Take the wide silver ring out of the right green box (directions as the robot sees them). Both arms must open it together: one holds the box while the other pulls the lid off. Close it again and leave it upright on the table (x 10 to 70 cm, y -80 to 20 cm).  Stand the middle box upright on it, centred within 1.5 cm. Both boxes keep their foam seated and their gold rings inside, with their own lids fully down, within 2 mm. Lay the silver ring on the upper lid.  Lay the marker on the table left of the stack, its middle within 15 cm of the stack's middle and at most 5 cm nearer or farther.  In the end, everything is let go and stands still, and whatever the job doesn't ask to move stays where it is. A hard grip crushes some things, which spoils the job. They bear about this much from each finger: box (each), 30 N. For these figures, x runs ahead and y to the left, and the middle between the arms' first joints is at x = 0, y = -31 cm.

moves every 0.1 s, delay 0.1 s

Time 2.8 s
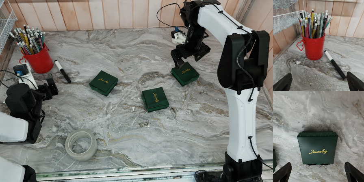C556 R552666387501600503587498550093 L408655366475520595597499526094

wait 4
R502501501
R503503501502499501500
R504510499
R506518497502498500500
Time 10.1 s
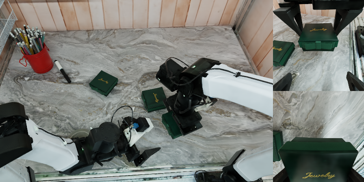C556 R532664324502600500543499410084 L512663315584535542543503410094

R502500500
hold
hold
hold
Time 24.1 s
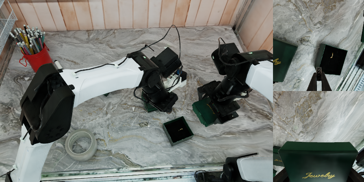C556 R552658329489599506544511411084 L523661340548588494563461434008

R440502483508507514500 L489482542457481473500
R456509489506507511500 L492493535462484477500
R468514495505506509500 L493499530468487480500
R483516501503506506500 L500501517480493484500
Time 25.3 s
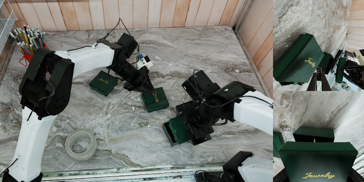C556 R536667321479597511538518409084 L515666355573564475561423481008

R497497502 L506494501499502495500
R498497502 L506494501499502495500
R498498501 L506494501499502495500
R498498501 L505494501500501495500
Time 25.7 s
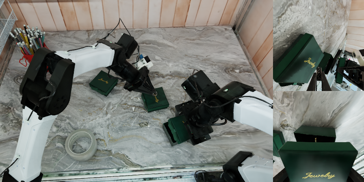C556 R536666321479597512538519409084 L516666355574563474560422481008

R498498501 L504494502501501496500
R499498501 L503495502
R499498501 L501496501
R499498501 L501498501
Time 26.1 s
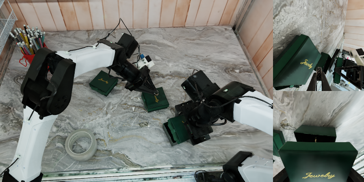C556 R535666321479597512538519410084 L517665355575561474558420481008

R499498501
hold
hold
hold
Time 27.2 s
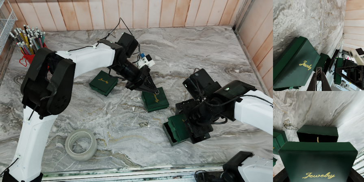C556 R535665323477596513536521409084 L517665356576560475556420480008

R502518502 L500522498
R504525498 L498525497
R505524495497499498500 L498522496498500502500
R504519496498499498500 L498518496498500502500
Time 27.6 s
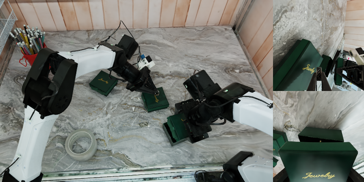C556 R535669323476596513537522409084 L518668356576560475556420479008

R501510501 L499514497498500502514
R499505504501500500500 L499512497498500502511
R495505505 L499511498498500502506
R492505505 L499509498
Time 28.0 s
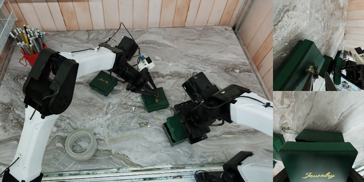C556 R535670324475596514536522410084 L518669356576560475556420479019

R491506505499501498500 L498508499
R492505505498501497500 L497507500
R497505505498502493500 L495507505
R501507503497502490500 L492507509498500502500
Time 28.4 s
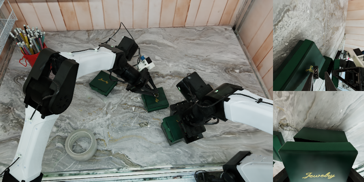C556 R531671325476596512537520409084 L518669356576560475556420479019

R504510501494502486500 L491506512498500502500
R507512499492502482500 L487506514497500502500
R507512499491502481500 L488499510497500502500
R507512498492501480500 L490493503496500502500
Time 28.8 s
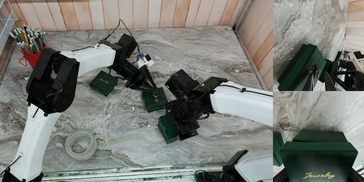C556 R529673326485599508539513409084 L516669360576560476556420478019

R508510498494501483500 L494483498497500502500
R509509498495501486500 L496475497497500502500
R513511494496502490500 L494476501500498503516
R515514492496502491500 L490479504502496504516
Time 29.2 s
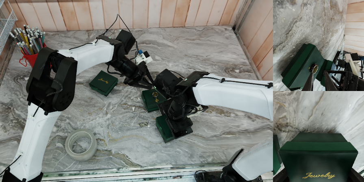C556 R528676327497600503540505409084 L515666361576561475557420479022

R514516491496501492500 L473486510507489510508
R513519491496500493500 L456489518511483515500
R512517493497500493500 L437490526515475521500
R510513495498500494500 L428490536520470524500
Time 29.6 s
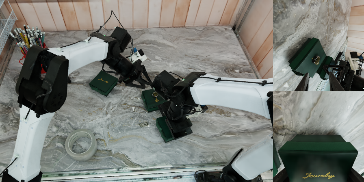C556 R528678327499600502540502408084 L508663361571568483565427481034

R510510496498500495500 L423493539522467526500
R510508495498500495500 L421495539523466527500
R510508495498500495500 L420496539523466528500
R511508495498500495500 L418496539523465528500
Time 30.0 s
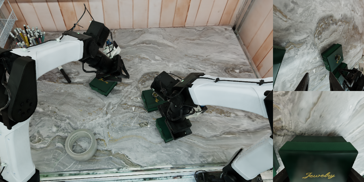C556 R528678327499600502540502408084 L485661368553583514585447491034

R511508495498500495500 L416494540523465528500
R511508495498500495500 L414491539524464528500
R510508495498500495500 L413489538524464528500
R509507495498501495500 L412487537525464527500
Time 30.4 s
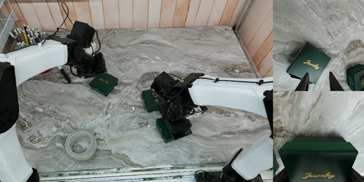C556 R528679327500600502540502408084 L463661376522589541595472510034

R508505496498501496500 L412486535525464527500
R504502497 L412486534525463527500
R504502497 L416486532525465526500
R504502497 L419486529525466525500
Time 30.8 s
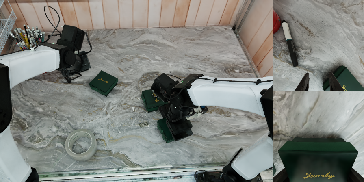C556 R530680327502600502540501408084 L437661385481578559592494538034

R504501497 L434501522519472520500
R503501497 L448515515514478516500
R503501496 L467526506508485511500
R503501497 L478530501505490508500
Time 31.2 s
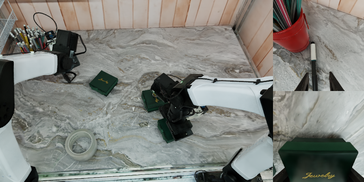C556 R530680327502600502540501408084 L424664389459566563585502553034

R503501497 L484521500504492505500
R503501497 L487513499504493504500
R502501497 L487504500504494504500
R502501497 L487500499504494504500
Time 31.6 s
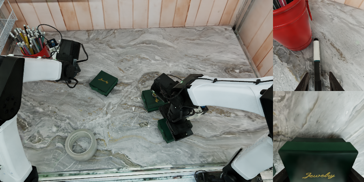C556 R530680327503600502539501408084 L422671389456564563583503555034

R502501497 L487500498502494504500
R502501497 L487501497501494504500
R502501497 L487502497501494504500
R502501498 L487502497501494504500
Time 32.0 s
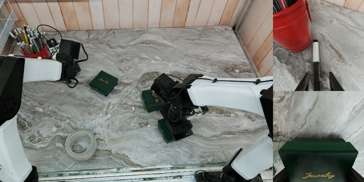C556 R530680327503600502539501408084 L422670390456564563583503555034

R502501498 L487502497501494504500
R501501498 L489502497501495503500
R501501498 L492502497501496502500
R501501498 L496502498
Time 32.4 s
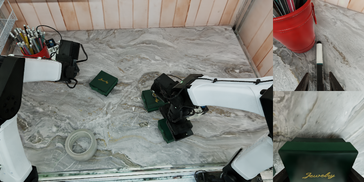C556 R530680327503600502539500408084 L419671389452562562581505559034

R501501498
R501501498
R501501498
R502501498
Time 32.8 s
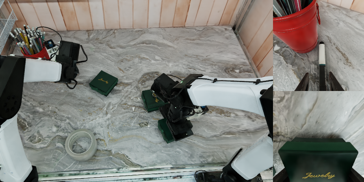C556 R530680327503600502539500408084 L419671389450561562580505560034

R501501498
R500499499500499500514 L504500500
R500497500500499500509 L507501501
R499494501500500501506 L510506501501501500500
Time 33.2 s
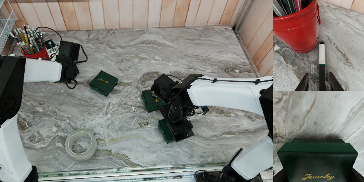C556 R533682324507600498539496408092 L419671389450561561580505560034

R492489508504500504500 L512510502
R490481509504499505500 L511516503
R490475509504499505500 L509520502
R488462512505500506500 L505522501
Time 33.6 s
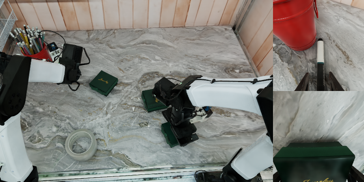C556 R536681321512599494539489408092 L420676389450561561580505560034

R485451516507500508500 L503521500501501499500
R481451525508501509500 L504514501501501499500
R478456530508502508500 L504507502
R471469547506504507500 L504505500500501500495
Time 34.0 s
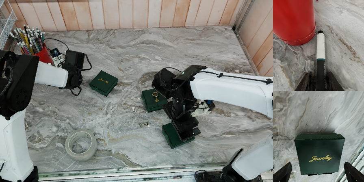C556 R534671324510599495539491408092 L420681389450561561580505560034

R465478562505506506500 L504505499499501500495
R458485577505508507500 L503505498498501500492
R455486581507508508500 L503505498498501500492
R460490568508506509500 L504505498498501500492
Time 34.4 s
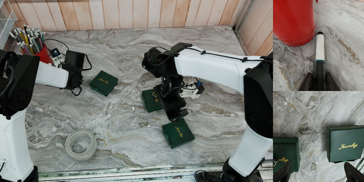C556 R524668343511599494532491406092 L420681389449560562579504561024

R467494553509504509500 L504505498497501500492
R480502528506502507500 L504505498497502500492
R486507516505501506500 L504505498497502499492
R487505514506501507500 L504504497497502499493
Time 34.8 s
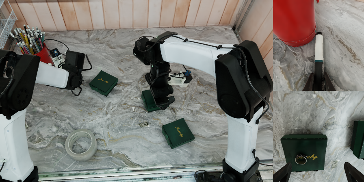C556 R519671351511599493529490405092 L420681389449560562579504561017

R486503514506501507500 L504502497497501499495
R484497518508501508500 L506498492496501500495
R483494520508501509500 L508492487495500500506
R483492520509501509500 L516475482496500500500
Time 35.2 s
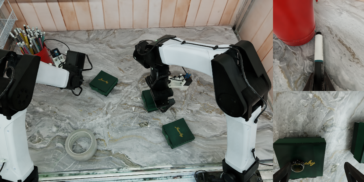C556 R520673351512599492528489405092 L421681389449560561579505561016

R483491520508500509500 L522459477
R483491519508500509500 L525447478501500499500
R484491519508500509500 L523438484505499499500
R484491519508500509500 L513445493508497499500
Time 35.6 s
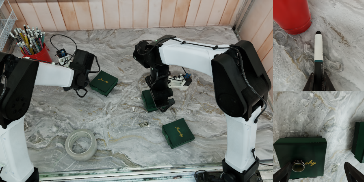C556 R520673351511599493528490405092 L430676381452565558581509557017

R484491519508500509500 L504457498508496500500
R484491517507500508500 L496471500507496501500
R486491514506500507500 L493478501506496501500
R490492510505500505500 L494476503507497501500
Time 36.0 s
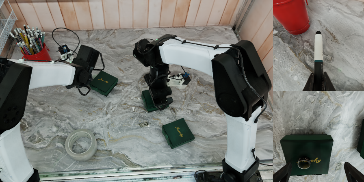C556 R517672354507600496528494404092 L433670379452566559582508557017

R495495504503500503500 L495476504507497500500
R498496501 L495476505508497500500
R500496500 L495475505508497500500
R501496499 L495475506508497500500
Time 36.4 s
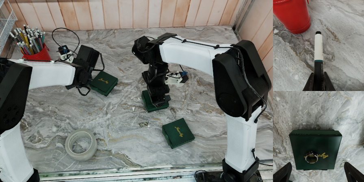C556 R515672356503600499528498404092 L433670379452566558581509558017

R501497499 L496478505507498500500
R501498499 L496484504505498500500
R501500498 L498493503503499500500
R501501498 L499498503
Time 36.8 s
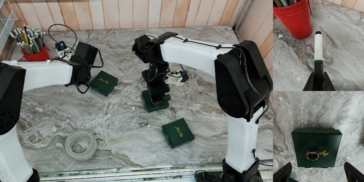C556 R515670356503600500528499404092 L432664380450562561580506559017

R502501498 L500499502
R502501498
R502501498
R501501498
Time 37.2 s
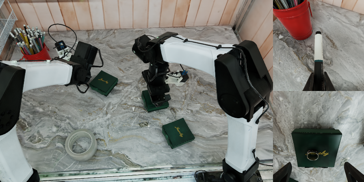C556 R515670356503600500528499404092 L432664380450562561580505559017

R501501499
R501501499
hold
R500501502501500500500
R499500505503501502500
R501504506504502502500
R502508508505503503500
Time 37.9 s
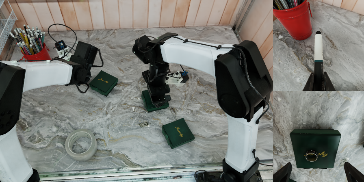C556 R515671356503600500528499404092 L432664380451561561580505560017

R502510508504503502500
R501510508503502502500
R498506507503502501500
R498504506
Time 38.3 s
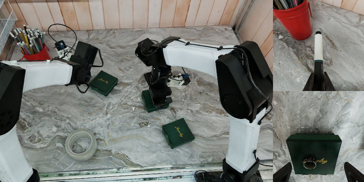C556 R516674356502600501527501404092 L432664380451561561580505560017

R498502506
R498502505
R499502505
R499502505
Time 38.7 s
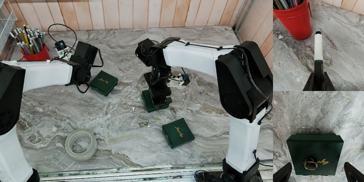C556 R516674356501600502526501403092 L432664380451561561580505560017

R499502504
R500502503
R501502502
R501502501
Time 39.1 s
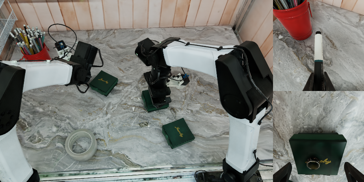C556 R516674357500600503525503403092 L432664380451561561580505560017

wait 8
R500503500
R499504500
R499510500498500499500
R499514500
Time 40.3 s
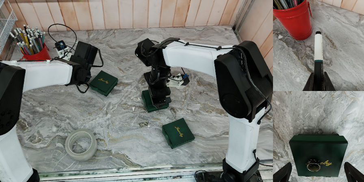C556 R516675357501600503525502403092 L433664380451562562580505559017

R499517500497500499500
R500517500497500499500
R500512499498500499495
R499506500499499500495
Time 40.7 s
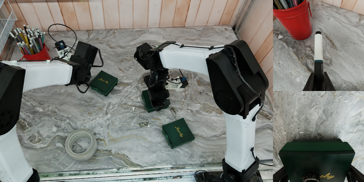C556 R516681357504600499525498403090 L433664380451562562580505559017

R498501500500499501492
R499500499500499501492
R499500499500499500492
R499500499500500500492
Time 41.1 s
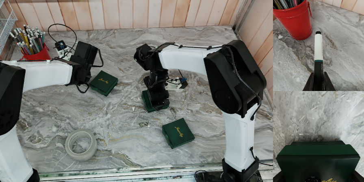C556 R516681357504600499525498403084 L433664380451562562580505559017

R498498500500500501495
R498497501501500501495
R498493500500499501506
R499490499
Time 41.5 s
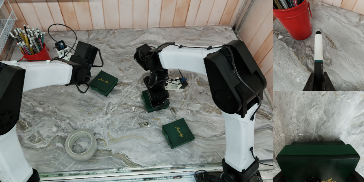C556 R516681357504600499525498403084 L433664380451562562580505559017

R500480497499499500500
R502469495498500499500
R500455497499499500500
R498446499
R500448493502498502500
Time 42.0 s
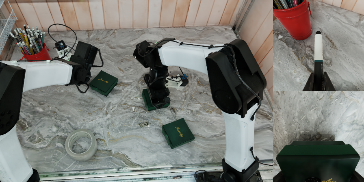C556 R516676357505600497525496403084 L433664380451562562580505559017

R504454485503498503500
R514466465503496503500
R521477451503494503500
R526485437503492503500
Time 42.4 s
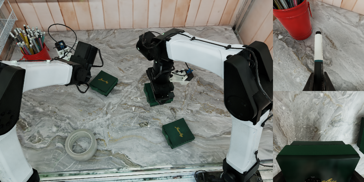C556 R520666353503600500526499403084 L433664380451562562580505559017

R524487436505491504500
R521488440507491506500
R520490445508491506500
R513496461507493506500
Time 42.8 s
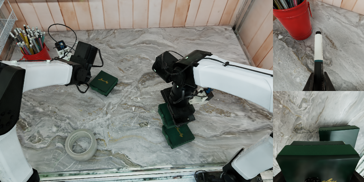C556 R531664330502600501533501406084 L433664380451562562580505559017

R508502474505494505500
R501505489504497503500
R498506496503498502500
R495500501503498503500
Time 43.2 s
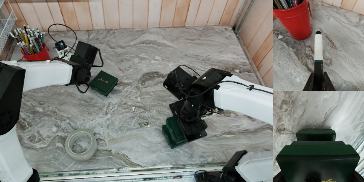C556 R536666320500600504537504407084 L433664380451562562580505559017

R495496503503499503500
R495495503503499503500
R496495502503499502500
R496495502503499502500
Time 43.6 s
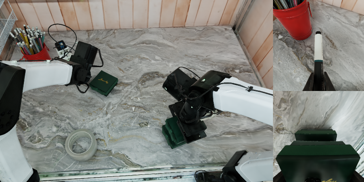C556 R535666321499600504538505407084 L433664380451562562580505559017

R496495502502499502500
R497495502502499502500
R497496502
R498496501
